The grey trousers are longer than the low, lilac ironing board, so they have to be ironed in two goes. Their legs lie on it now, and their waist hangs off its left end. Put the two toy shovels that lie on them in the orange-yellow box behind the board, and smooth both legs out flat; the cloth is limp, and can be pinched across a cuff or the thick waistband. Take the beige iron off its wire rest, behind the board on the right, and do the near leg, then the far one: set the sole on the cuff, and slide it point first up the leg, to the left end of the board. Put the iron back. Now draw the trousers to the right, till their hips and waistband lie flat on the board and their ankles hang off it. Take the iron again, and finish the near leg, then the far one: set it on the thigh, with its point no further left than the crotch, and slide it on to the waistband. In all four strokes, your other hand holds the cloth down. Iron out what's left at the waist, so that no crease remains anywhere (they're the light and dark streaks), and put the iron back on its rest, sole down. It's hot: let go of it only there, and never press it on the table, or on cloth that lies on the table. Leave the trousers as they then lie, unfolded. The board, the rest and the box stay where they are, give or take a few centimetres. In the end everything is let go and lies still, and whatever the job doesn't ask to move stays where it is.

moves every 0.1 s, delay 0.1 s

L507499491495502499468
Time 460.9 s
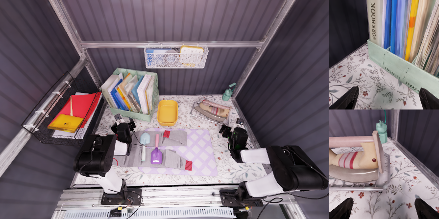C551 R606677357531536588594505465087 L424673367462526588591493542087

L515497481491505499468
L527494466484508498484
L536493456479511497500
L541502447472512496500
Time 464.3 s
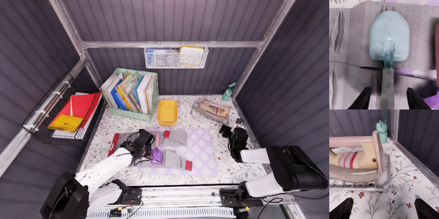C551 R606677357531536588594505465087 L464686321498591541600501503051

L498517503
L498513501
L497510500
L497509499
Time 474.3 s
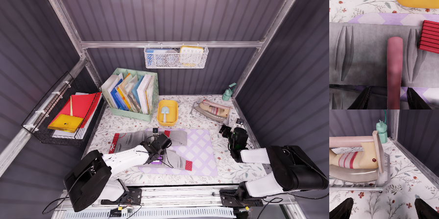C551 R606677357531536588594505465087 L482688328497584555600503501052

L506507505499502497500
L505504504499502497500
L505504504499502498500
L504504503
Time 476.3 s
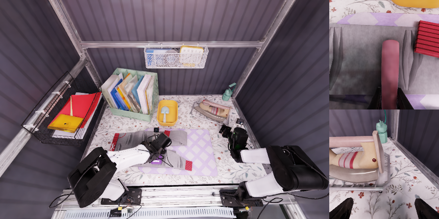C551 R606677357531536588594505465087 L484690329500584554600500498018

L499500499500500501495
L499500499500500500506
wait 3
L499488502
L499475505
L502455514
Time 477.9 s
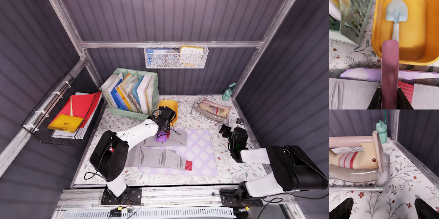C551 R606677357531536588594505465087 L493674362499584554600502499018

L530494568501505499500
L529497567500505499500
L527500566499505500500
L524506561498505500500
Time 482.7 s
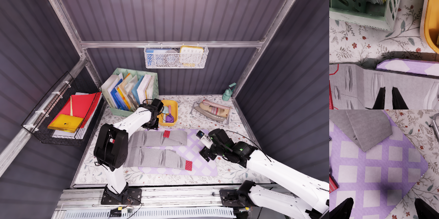C551 R550673317479589541563480575087 L465677352480596521598521498006

R460512453477471486500 L434502461493499508495
R464510456478472487500 L434503466493500507500
R468509458479474487500 L435504471494501507500
R479506465483480490500 L436506474494502507500
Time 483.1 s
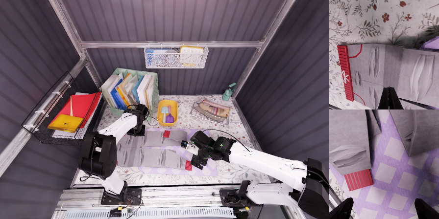C551 R535677306482597517536491593087 L443680341473596510596527500000

R487504471486485491500 L437506474495503507506
R498502479490491494500 L438506475495504507500
R502500486493494495500 L439505477495504507500
R504499489495496497500 L451508482496505507500
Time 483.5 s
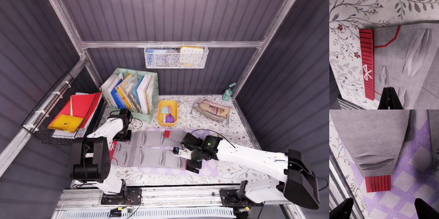C551 R531678301485599507526497597087 L421685332468595500595532500000

R504499491496497497500 L462511486497505506500
R503499492496498497500 L479516491499505504500
R503499492496498497500 L490520496501505503500
R502499493496498498500 L496519499501504502500
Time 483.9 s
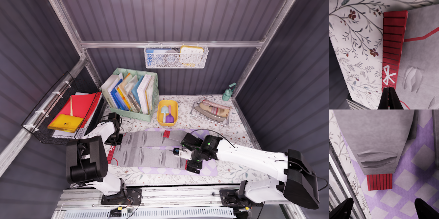C551 R532678300487599505524499597087 L412689329465594499594535497000

R502500495498499499500 L499517499
R502500497 L499513500
L499512498
L500513496
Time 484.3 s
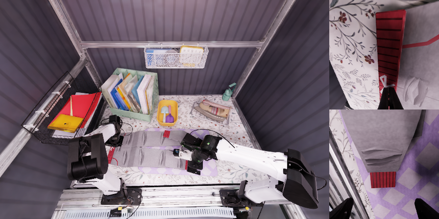C551 R532678299488599503523500597087 L411694330465594500593535495000

L500513495
L500510495
L501510494
L502510494
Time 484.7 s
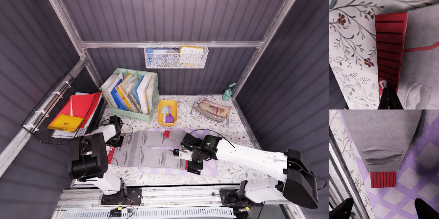C551 R532678299488599503523500597087 L411695330463593501593537495000

L503510493
L503510493
L503510493
L503510493
L503510493
R499512499500499500493 L503510493
R499524499500498500493 L503510493
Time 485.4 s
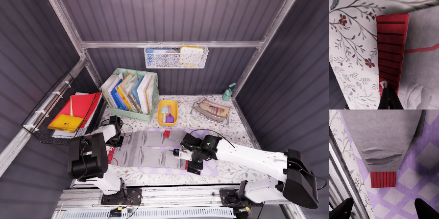C551 R532678299488599503523500597084 L411695330463593501593537495000

R498535499 L503510493
R495539501500497500500 L503510493
R493534503500497501500 L503510493
R492527504501497502500 L503510493
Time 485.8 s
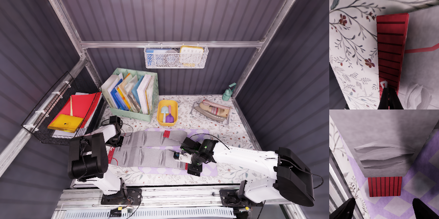C551 R533689297490599501522501598081 L411695330463593501593537495000

R493515504501498502500 L503510493
R494509503 L503510493
R496506502 L503510493
R498506501 L503510493
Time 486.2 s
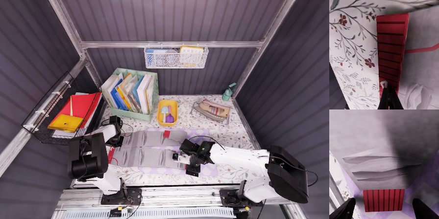C551 R532691298487599503521500598081 L411695330463593501593537495000

R499506500 L503510493
R500506499 L503510493
R500504499 L503510493
R500502500 L503510493
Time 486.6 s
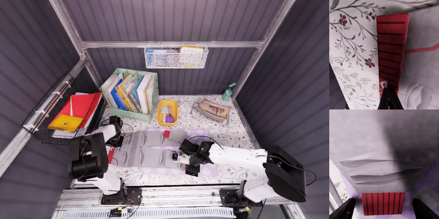C551 R531692298488599502520500598081 L411695330463593501593537495000

L503510493
L503510493
R500501500500500500460 L503510493
R500501500500500500460 L503510493
R501501499500500500460 L503510493
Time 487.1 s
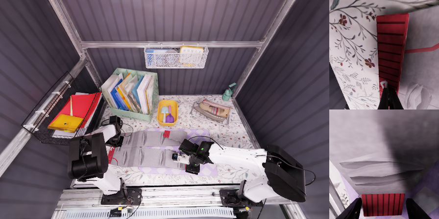C551 R531692299487599503520500598053 L410695330463593501593537495000

R501501498499500500460 L504510493
R501501499499500500460 L504510492
R501501499500500500460 L504510492
R501501499 L504510492
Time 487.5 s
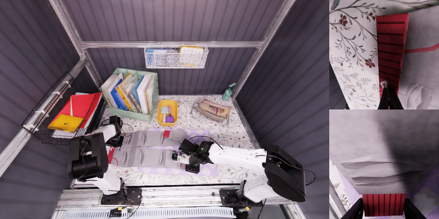C551 R531692299487599503520500598053 L410695330463593501593537495000

R501501499 L504510493
R501501499 L504510493
R501501499 L504510492
R501501499 L504510493
R501501499 L504510493
R501501499 L504510492
R501501499 L504510493
R500492503501502501490 L504510492
R498483507502503503490 L504510492
R509483508502502503490 L504510493
R519483509502501503490 L504510492
R529486510503499502490 L504510493
R536491510503499500490 L504510493
R540495510503499498490 L504510492
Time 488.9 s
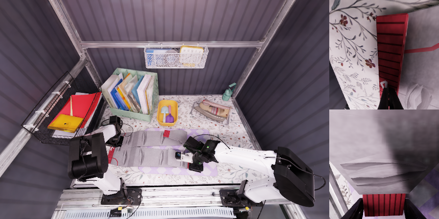C551 R537690300483599501518502598053 L410695331462593501593538495000

R541495510503499498490 L504510492
R541495509503499498490 L504510492
R542496509503500498490 L504510492
R541496509503500497490 L504510492
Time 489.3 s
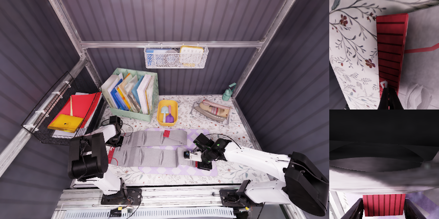C551 R549690302483599501514501599053 L410695331462593501593538495000

R541496509503500497490 L504510492
R540495508503499498490 L504510492
R540496508503500498490 L504510492
R537495507503500498490 L504510492
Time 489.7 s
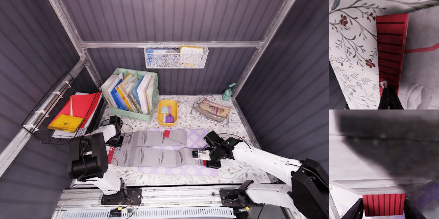C551 R561691304484599502510500600053 L410695331462593501593538495000

R534495507502501498490 L504510492
R523495505502502498490 L504510492
R514495504502503498490 L504510492
R507495503502504498490 L504510492
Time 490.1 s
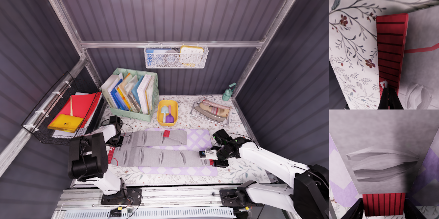C551 R568691304485599501507500600053 L410695331462593501593538495000

R506495504502505498490 L504510492
R505494504503505499523 L504510492
R505495504503505499523 L504510492
R505495504502504499520 L504510492
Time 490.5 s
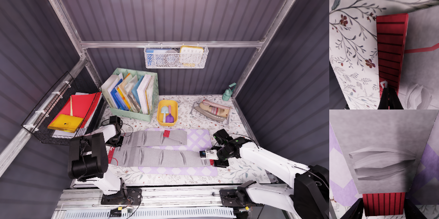C551 R568690305485599503509498600074 L410695331462593501593538495000

R503498502 L504510492
L504510492
L504510492
L504510492
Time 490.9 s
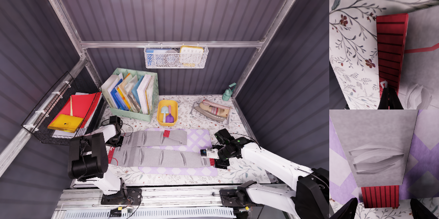C551 R569690306485599504511497599074 L410695331462593501593538495000

L504510492
L504510492
L504510492
L504510492
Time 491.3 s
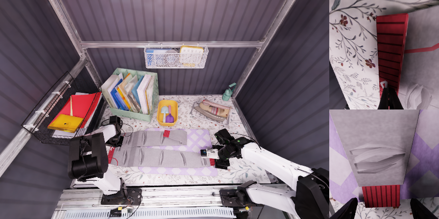C551 R569690305486599504511498599074 L410695331462593502593538495000

R499499501 L504510492
L504510492
L504510492
L504510492
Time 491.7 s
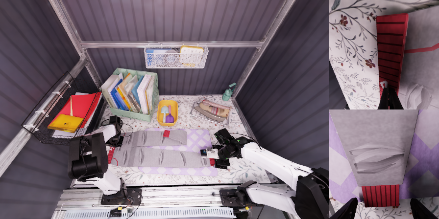C551 R569690306486599504511498599074 L410695331462593502593538495000

L504510492
R499486500500500500511 L504510492
R499473500500500500511 L504510492
R485465510501501500506 L504510492
R472464517500502499500 L504510492
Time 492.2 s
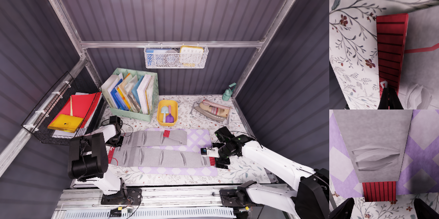C551 R568683308485599505511497599085 L410695331462593502593538495000

R456478524498503498500 L504510492
R449493528496506497500 L504510492
R447503531496508497500 L504510492
R446503534498509498500 L504510492
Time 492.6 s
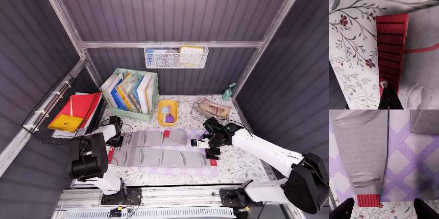C551 R551678318487599502509499600085 L410695331462593502593538495000

R444500538500509499500 L504510492
R442500538500509499500 L504510492
R443501537499509498500 L504510492
R444502535498508497500 L504510492
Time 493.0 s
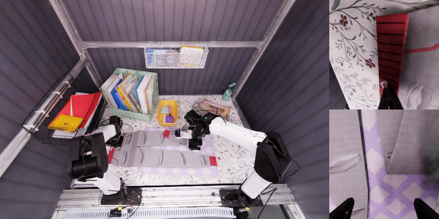C551 R530678332486599503514498599085 L410695331462593502593538495000

R445503534498508497500 L504510492
R446503532497507496500 L504510492
R450507529497507496495 L504510492
R453512526496507495495 L504510492
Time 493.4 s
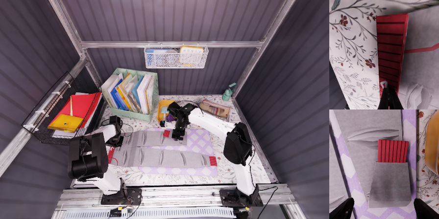C551 R509677347485599505519497598083 L410695331462593502593538495000

R473526512495505494495 L504510492
R490538500495504494495 L504510492
R507538488493503492495 L504510492
R505531493496502495495 L504510492
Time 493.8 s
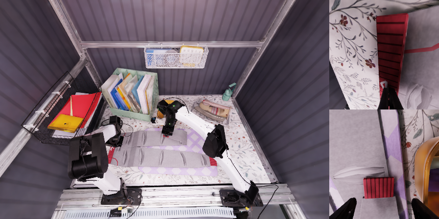C551 R502685350490599502522501598076 L410695331462593502593538495000

R500519498 L504510492
R498515499 L504510492
R498511500501502499495 L504510492
R498510500501502499495 L504510492
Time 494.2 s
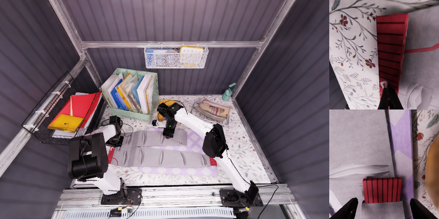C551 R502688350491600501522501598072 L410695331462593502593538495000

R499510499500502499495 L504510492
R498508499500501500495 L504510492
R498506499500501500495 L504510492
R499505500501500500495 L504510492
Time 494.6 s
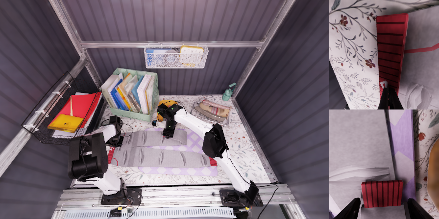C551 R502690349491600500523502597065 L410695331462593502593538495000

R499501501501500500495 L504510492
R499500501501500500495 L504510492
R501498501500500500495 L504510492
R501499502500500500495 L504510492
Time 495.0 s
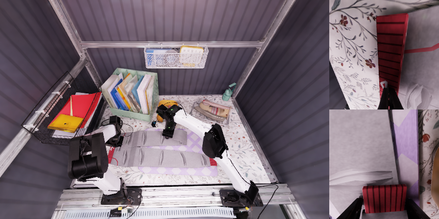C551 R501690349491600500523502597059 L410695331462593502593538495000

R502498502500501500495 L504510492
R501498502500500500495 L504510492
R501499501500500500495 L504510492
R501498501500500500509 L504510492
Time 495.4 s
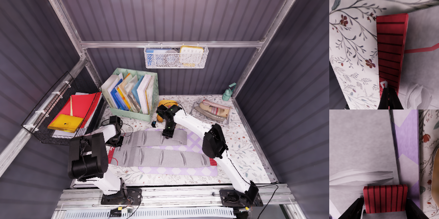C551 R501690349491600500523502597058 L410695331462593502592538495000

L504510492
L504510492
L504510492
L504510492
